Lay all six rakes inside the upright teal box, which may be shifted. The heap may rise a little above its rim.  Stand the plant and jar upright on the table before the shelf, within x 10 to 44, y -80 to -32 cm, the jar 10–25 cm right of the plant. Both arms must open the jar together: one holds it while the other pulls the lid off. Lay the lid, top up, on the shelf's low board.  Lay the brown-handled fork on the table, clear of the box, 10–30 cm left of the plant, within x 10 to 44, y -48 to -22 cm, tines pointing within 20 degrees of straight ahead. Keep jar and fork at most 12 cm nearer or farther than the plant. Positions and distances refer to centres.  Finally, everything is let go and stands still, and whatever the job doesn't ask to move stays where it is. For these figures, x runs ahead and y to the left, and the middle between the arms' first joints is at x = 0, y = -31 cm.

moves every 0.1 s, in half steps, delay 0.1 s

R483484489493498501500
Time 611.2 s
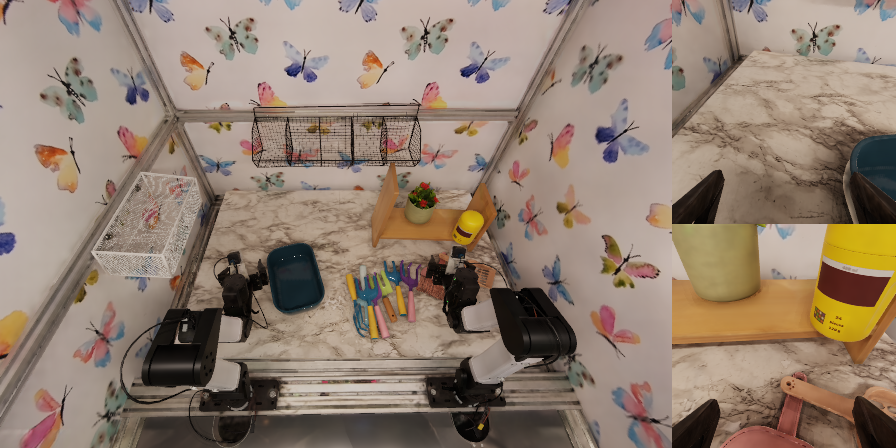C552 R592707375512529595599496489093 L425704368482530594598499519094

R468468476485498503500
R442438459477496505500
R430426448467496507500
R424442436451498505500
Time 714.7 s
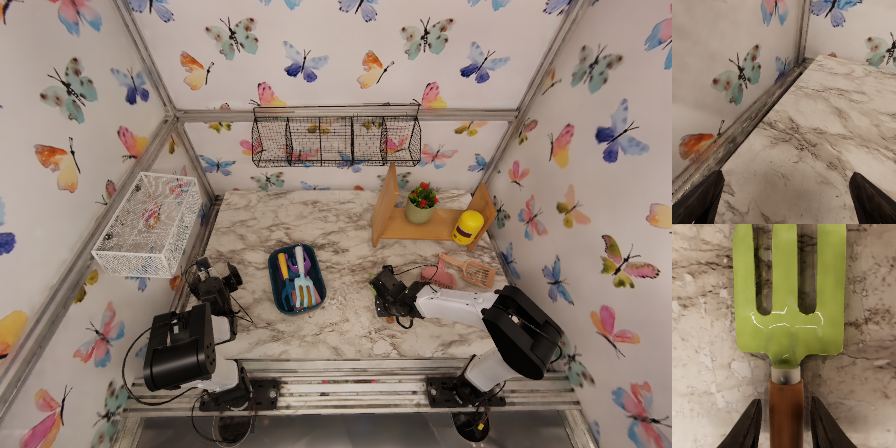C552 R540726342493592538599503512035 L400704362457530586589500545094

R500514500
R500514500
R500512500
R500506500
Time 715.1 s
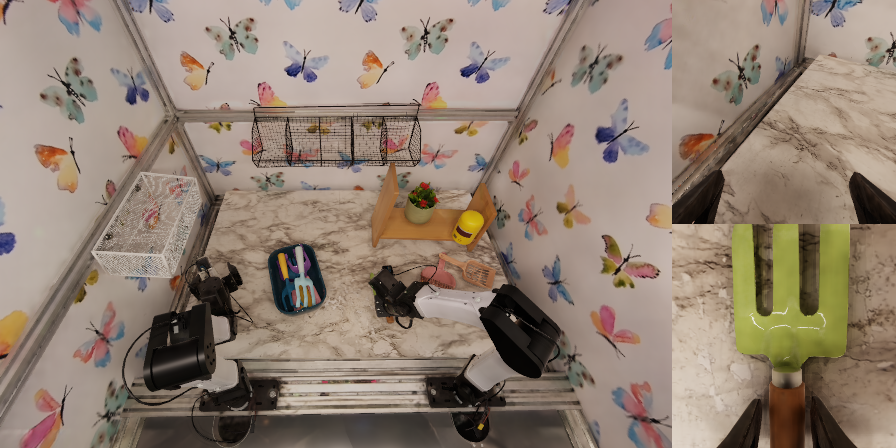C552 R540728342494593537599502512035 L400704362457530586589500545094

hold
hold
hold
R500500500498500499465
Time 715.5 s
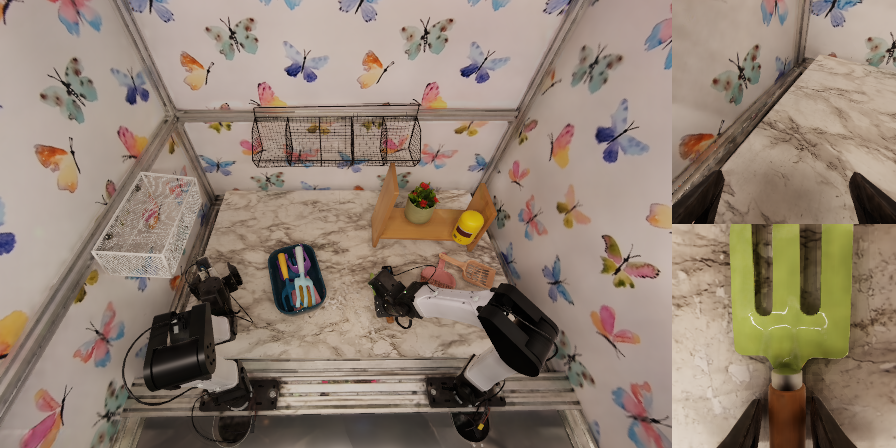C552 R540728342494593537599502512035 L400704362457530586589500545094

R500500500498500499465
R500500500500500500479
R500500500500498500479
R500500500500500500479
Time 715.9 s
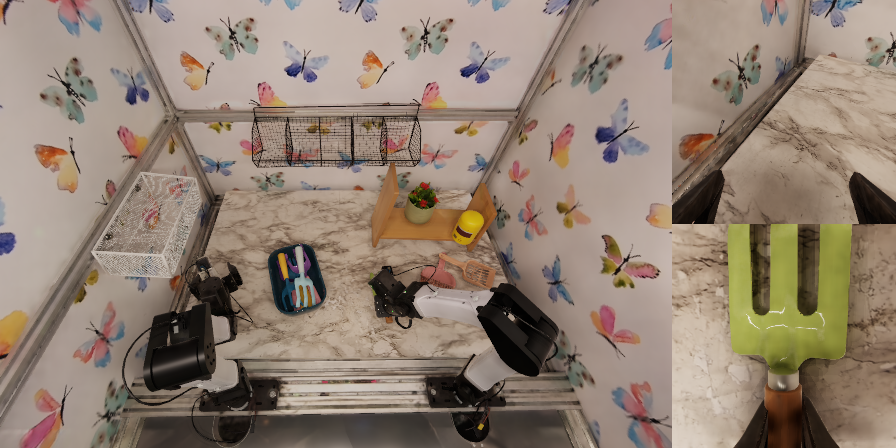C552 R540728342494593537599502512022 L400704362457530586589500545094

R500476500
R500450500
R478422495
R452394496504504502490
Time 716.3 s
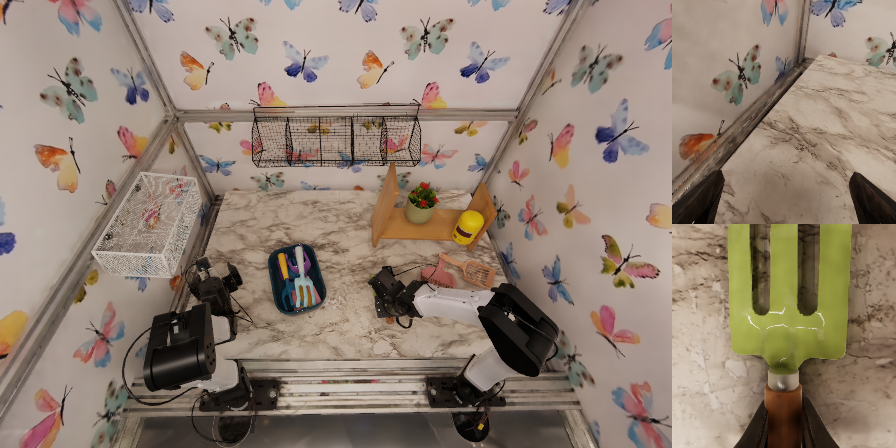C552 R541726341495594535599500512022 L400704362457530586589500545094

R425412491505506503490
R420444484504510502490
R433480477500514496490
R437498477499518493490
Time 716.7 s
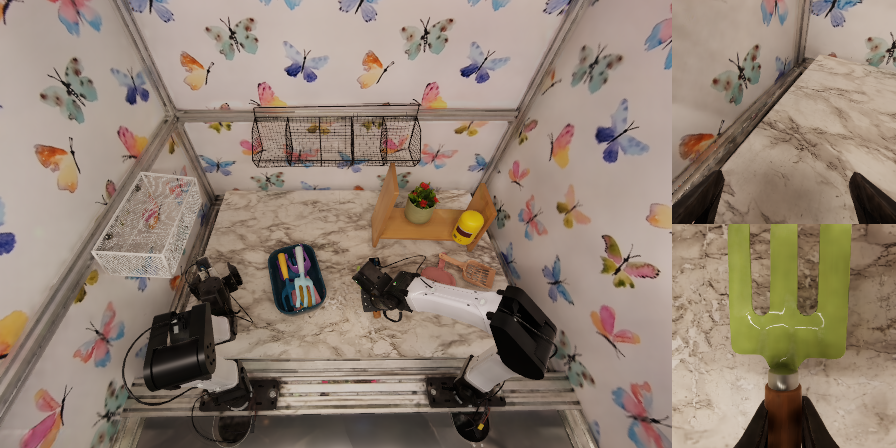C552 R525715340492593536599504514022 L400704362457530586589500545094

R430494482503518495490
R427484488507518499490
R433494493506518501490
R444508494507518499490
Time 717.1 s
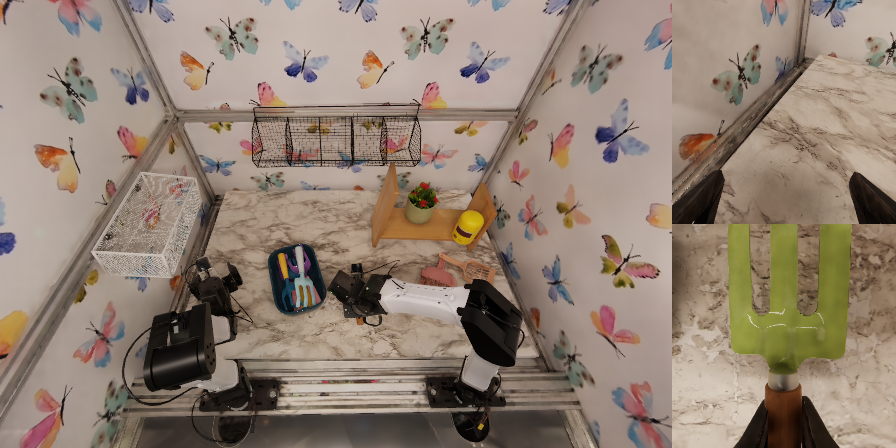C552 R514716336495594535599502511022 L400704362457530586589500545094

R467510498505514498490
R482518499507512499490
R491518504509510500490
R492520507509508500490
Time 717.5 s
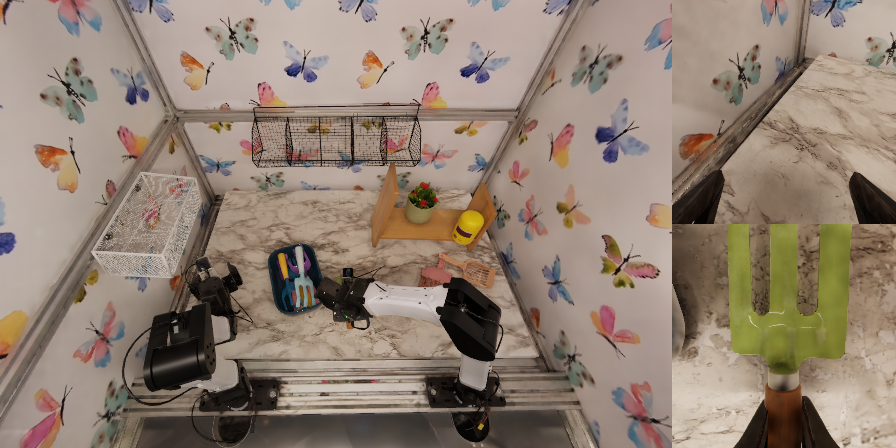C552 R509720335497594534600501506022 L400704362457530586589500545094

R494518503507506499490
R496518503507504499490
R499514502507504499490
R499516502507502499490
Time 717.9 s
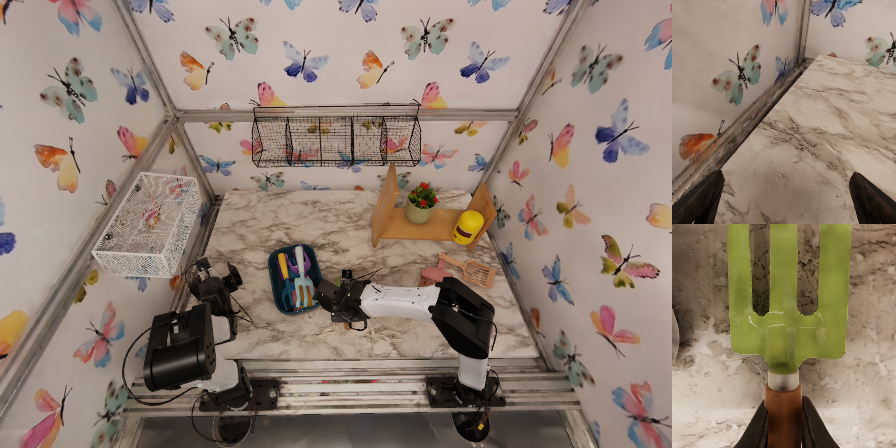C552 R508724335497594535600501505022 L400704362457530586589500545094

R502518501507502499490
R501518503507502499490
R501516503507502499490
R498512504507502499490
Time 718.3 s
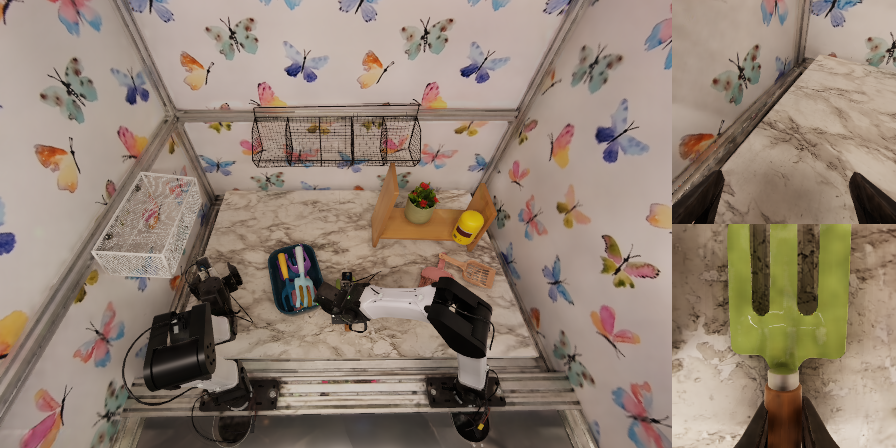C552 R508727335497594535600501505022 L400704362457530586589500545094

R499506502507502499490
R501502503507502499490
R502500501507502499490
R504500502505502498490
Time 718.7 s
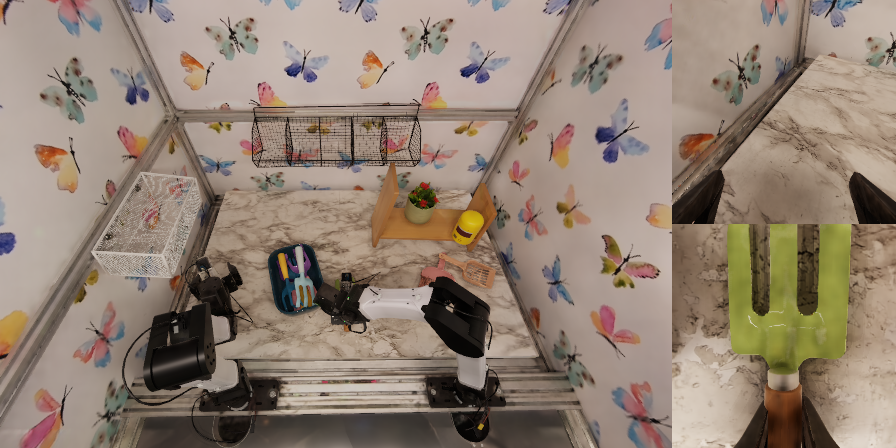C552 R508728336496594535600502505022 L400704362457530586589500545094

R504500500505502498490
R504500500504502497490
R504500497
R504500497
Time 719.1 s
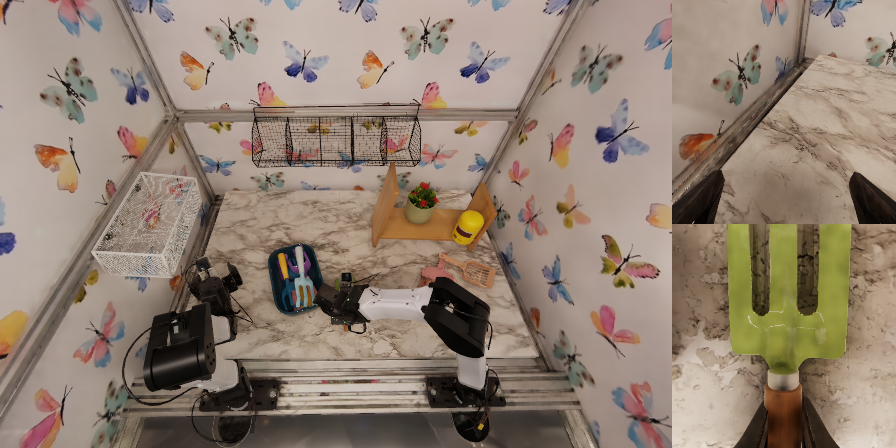C552 R508728336496593537600502505022 L400704362457530586589500545094

R504500497
hold
hold
hold
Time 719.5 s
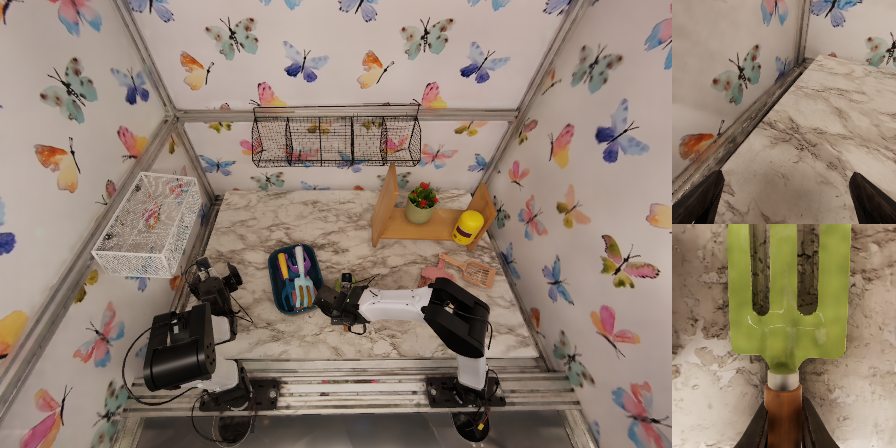C552 R508728336497593537600502504022 L400704362457530586589500545094

R503500499501500498515
R503500499501500498515
R502500501501500498513
hold
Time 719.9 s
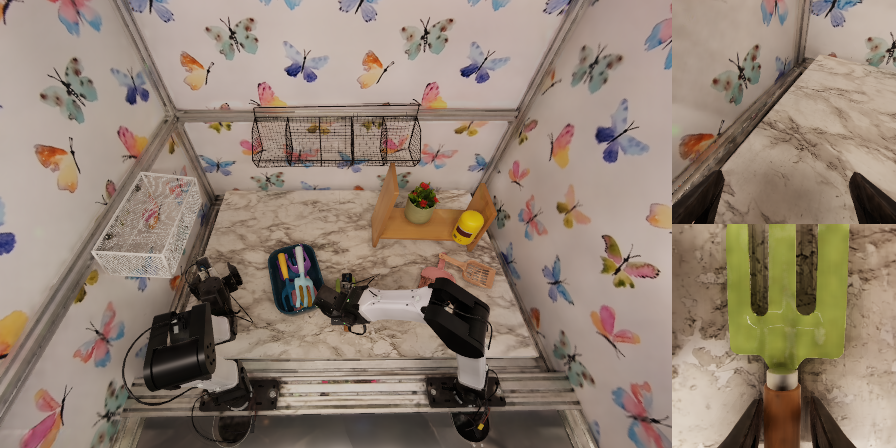C552 R508728336498593538600501504035 L400704362457530586589500545094

hold
hold
R498472499
R498446499
R502402505
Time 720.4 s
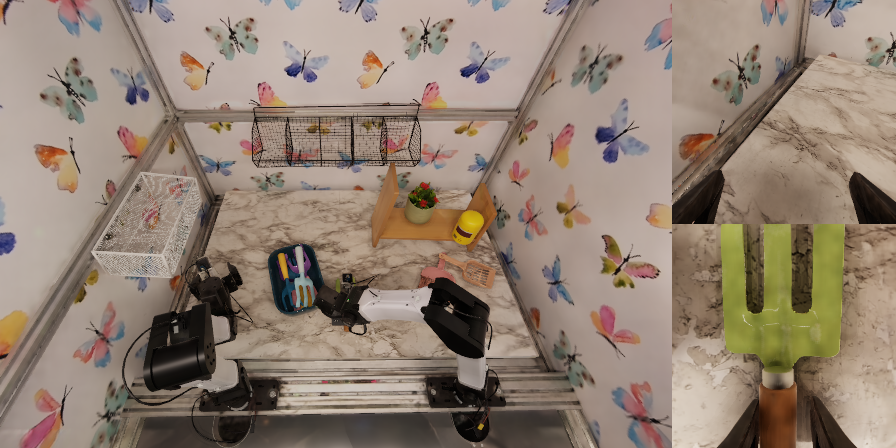C552 R509728335499593537600499504035 L400704362457530586589500545094

R500360516503500506500
R530348537509498509500
R563360555512496507500
R586400560512494500500
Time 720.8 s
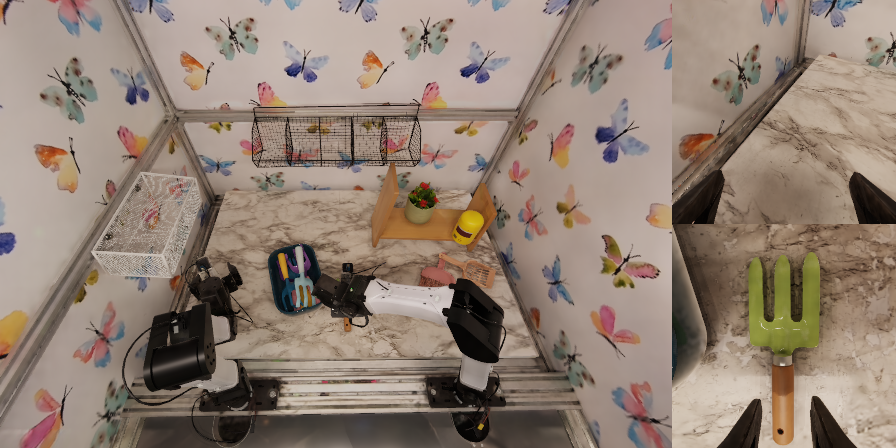C552 R511709339496592540600503503035 L400704362457530586589500545094

R585430558509492496500
R575450550509488496500
R551466532506488497500
R545460534509486500500
